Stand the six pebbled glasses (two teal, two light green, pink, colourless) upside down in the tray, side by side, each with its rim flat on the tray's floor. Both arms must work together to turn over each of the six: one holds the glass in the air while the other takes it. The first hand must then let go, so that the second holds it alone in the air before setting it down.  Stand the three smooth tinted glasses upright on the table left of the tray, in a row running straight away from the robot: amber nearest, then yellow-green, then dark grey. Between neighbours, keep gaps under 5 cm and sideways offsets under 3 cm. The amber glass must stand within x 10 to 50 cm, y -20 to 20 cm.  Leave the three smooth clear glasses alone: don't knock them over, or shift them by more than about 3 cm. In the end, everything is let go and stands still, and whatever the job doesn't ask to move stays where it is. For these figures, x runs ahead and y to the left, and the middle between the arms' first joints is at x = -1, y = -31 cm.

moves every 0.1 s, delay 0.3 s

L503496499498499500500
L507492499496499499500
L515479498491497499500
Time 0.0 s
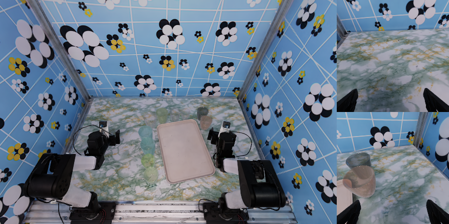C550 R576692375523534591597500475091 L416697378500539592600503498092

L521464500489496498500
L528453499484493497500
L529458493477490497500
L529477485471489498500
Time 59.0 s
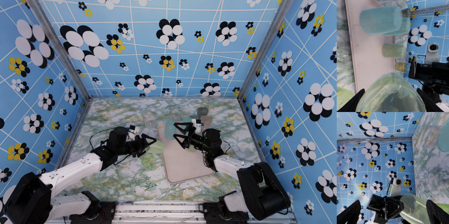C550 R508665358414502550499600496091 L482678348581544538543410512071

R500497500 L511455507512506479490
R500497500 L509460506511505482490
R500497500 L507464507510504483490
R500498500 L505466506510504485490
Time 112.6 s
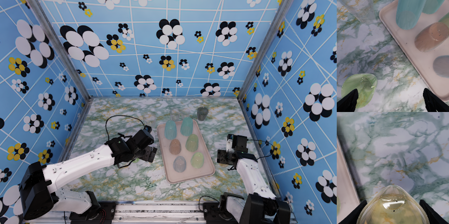C550 R578706340506590543599500486071 L471684342518585550593502464091

R500498499 L472487511505499497500
R500497499 L463488514504498497500
R500496499 L473487511505499497500
R499491499 L475487511505500497500
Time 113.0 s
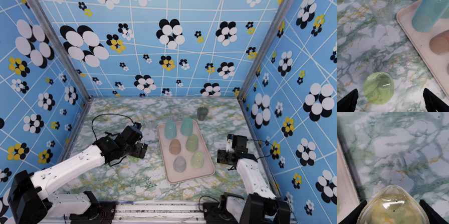C550 R578706340506590543599500487071 L460682346515584552595502470091

R498486499 L473489511505500498500
R497481500 L464488514505499498500
R499481502502499500490 L474487511506500498500
R495474502503498500490 L476486511506501498500
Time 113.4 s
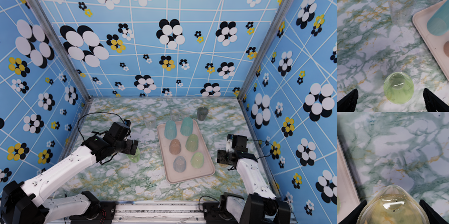C550 R578706340506591541599500487071 L448681349512583554597502476091

R491469500502497500490 L474487512506501498500
R487463500502496500490 L465486515506499498500
R490469500502497500490 L474486512507500498500
R486470496501497500490 L476485512507501498500
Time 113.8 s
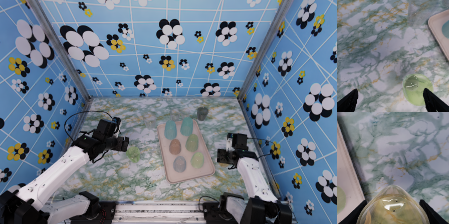C550 R576702339505591541599500488071 L437680352509583556598502482091

R482469493500496500490 L474485514508502498500
R476462494500495501490 L466484518508500499500
R484467496501497501490 L475483516508501499500
R483471494500497500490 L478482519509502499500
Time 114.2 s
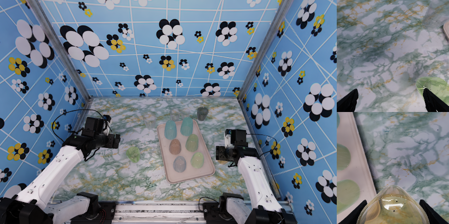C550 R572694340503591542600500493071 L425679355505583556599502488091

R480473491499497500490 L474479522510502499500
R474468491500495500490 L465476526511499500500
R482472494501497501490 L474474524512501500500
R479478493501498500490 L477472525512502500500
